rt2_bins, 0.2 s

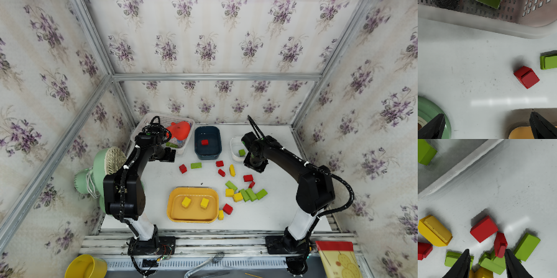R 332 -183 112, 16 -12 -98, -52 -85 2, 36. L 369 287 141, 26 -1 -97, -5 -100 0, 89. Camera -123 64 889, 64 -1 -77, -1 -100 1

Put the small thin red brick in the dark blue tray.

0 112 131 118 127 129 117 154 128 128 128 128 128 128 0
